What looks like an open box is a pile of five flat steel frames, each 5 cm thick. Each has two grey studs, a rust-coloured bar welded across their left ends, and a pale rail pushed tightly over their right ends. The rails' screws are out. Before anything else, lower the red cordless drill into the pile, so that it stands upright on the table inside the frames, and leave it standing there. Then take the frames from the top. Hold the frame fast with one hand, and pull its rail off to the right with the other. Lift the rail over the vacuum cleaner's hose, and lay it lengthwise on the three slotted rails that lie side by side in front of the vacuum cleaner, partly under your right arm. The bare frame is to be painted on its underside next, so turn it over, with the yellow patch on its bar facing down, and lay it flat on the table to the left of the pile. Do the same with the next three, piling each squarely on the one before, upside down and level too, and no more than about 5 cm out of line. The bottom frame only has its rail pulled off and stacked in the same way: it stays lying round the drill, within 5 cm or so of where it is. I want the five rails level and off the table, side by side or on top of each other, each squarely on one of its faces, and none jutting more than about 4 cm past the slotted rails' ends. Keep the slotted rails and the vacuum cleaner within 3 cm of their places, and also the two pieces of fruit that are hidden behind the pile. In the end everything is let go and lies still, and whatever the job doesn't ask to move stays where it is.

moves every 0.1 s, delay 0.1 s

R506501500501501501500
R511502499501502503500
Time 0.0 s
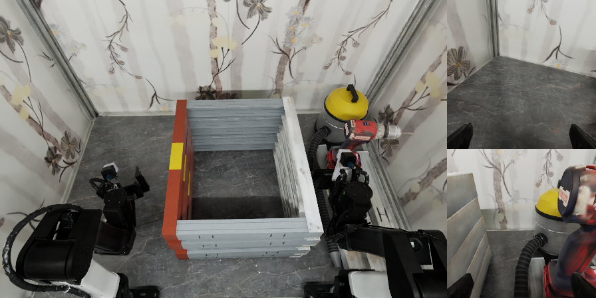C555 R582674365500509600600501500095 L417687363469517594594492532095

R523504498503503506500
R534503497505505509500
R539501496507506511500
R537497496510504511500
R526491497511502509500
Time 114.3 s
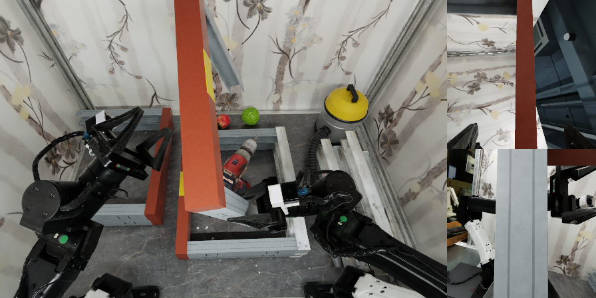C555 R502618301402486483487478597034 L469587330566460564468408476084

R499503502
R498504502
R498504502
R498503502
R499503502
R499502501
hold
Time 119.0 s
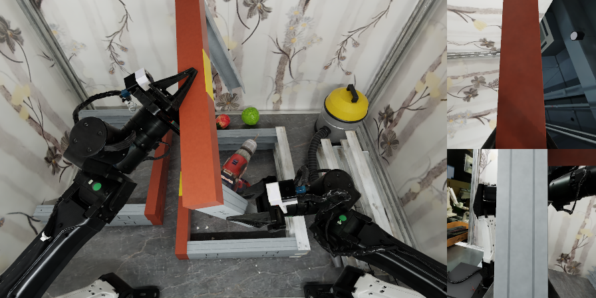C555 R501619302402487484487479597033 L488575345568463564470407478033

L501504502
L501504502
L501504502
L501504502
R500504500498500498490 L495489494501502496490
R499510501495500496490 L489474486502503490490
R498512502494500496490 L489471484503504489490
R498514502492500495490 L489469482504504489490
R497517503491500494490 L487466482505503489490
R497519504490500493490 L486463480506503489490
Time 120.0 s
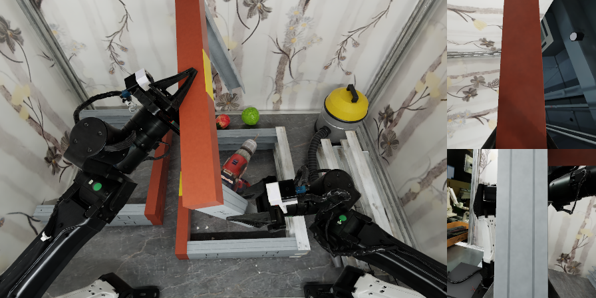C555 R501619302402487484487480597033 L488575345568463564470407478032

R497522504488500492540 L484458477507503487490
R497525505487500491540 L483452474509503486490
R504526506487499491540 L482451474509503486490
R511527507486499491509 L482450474509503486490
R521529508485499491500 L482450474509503487490
R528532505484498491500 L482449474509503488490
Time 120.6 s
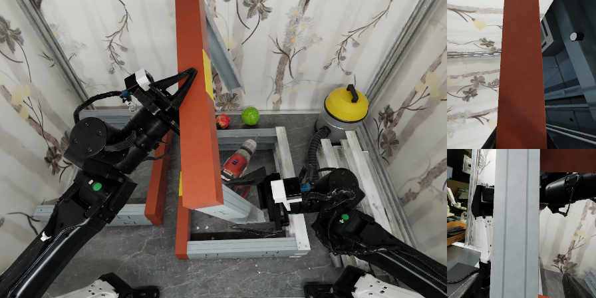C555 R504617303402485486489477597079 L488576345568463564470407478032

R527534503485496491500 L480447475509500492490
R522532502485495492500 L478444475509498495490
R512528500487494493500 L474444476509494502490
R505526499488495493500 L472447479508490508490
R501523498489495494500 L468454483507487514490
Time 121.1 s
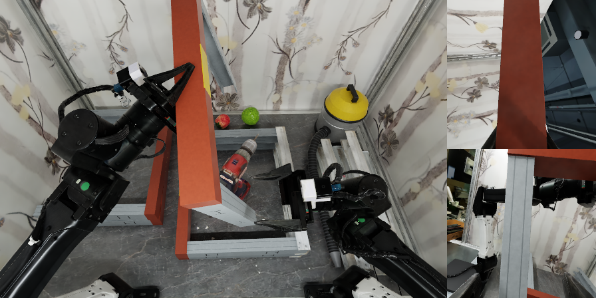C555 R515616304403483486491471595079 L486571344568468566478405477032

R500522500489497494500 L468462487505485518490
R498524504487498493500 L468476494503483522490
R497527506485498492500 L469488498501483524490
R496529508484499491500 L469503503499484526490
R495530509483499491500 L469512505499484526490
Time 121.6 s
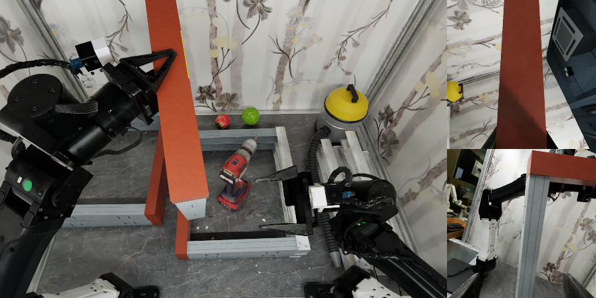C555 R516613301404480482490463592079 L478566344563488577514404474032

R495531510482499490500 L471524508498485526490
R495531510482499490500 L473530509498487526490
R495530510482499490500 L473535514498488526490
R495525508484499492500 L473539519498488526490
R496518507488499494500 L473546526498489527490
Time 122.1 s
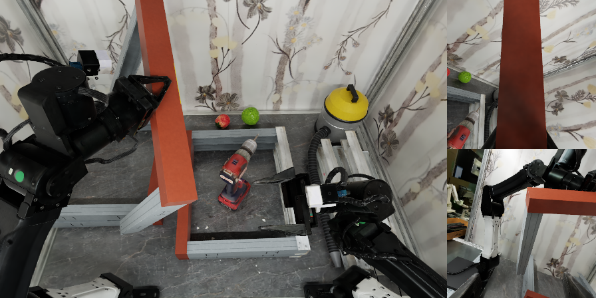C555 R516617302403483483489469595079 L471586350550522584555417489032

R497511505492500496500 L473550532497490528490
R498506503495500497500 L471551537497491528490
R499503501 L470548539498493527490
L469546540499494526490
R500498499 L468545542500495526490
